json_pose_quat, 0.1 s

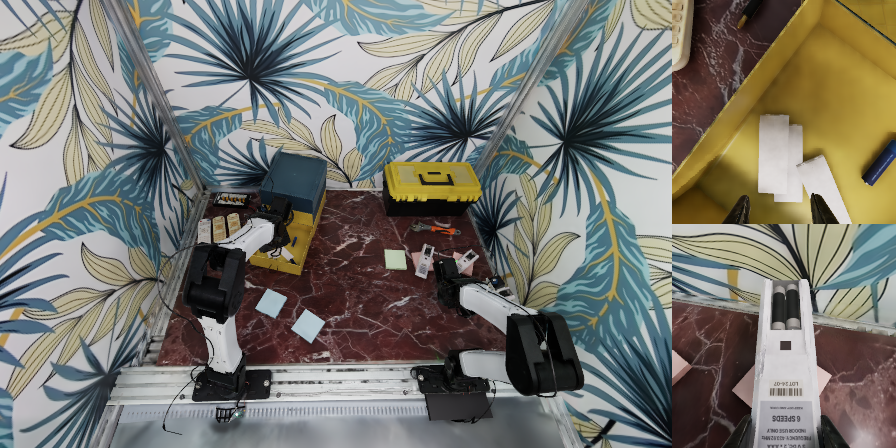R 205 -428 78, 15 -80 -58, -98 -19 2, 40. L 421 238 74, 36 19 -91, 40 -92 -3, 36. Camera -113 76 901, 60 -6 -80, -3 -100 5
{"right": {"position": [0.205, -0.428, 0.078], "rotation": [0.300, 0.689, -0.560, 0.350], "gripper": 0.040}, "left": {"position": [0.421, 0.238, 0.074], "rotation": [0.059, -0.958, -0.196, -0.203], "gripper": 0.036}}

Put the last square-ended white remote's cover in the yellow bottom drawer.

{"right": {"position": [0.206, -0.428, 0.078], "rotation": [0.300, 0.688, -0.561, 0.350], "gripper": 0.000}, "left": {"position": [0.433, 0.224, 0.145], "rotation": [-0.030, -0.946, -0.161, -0.279], "gripper": 0.052}}
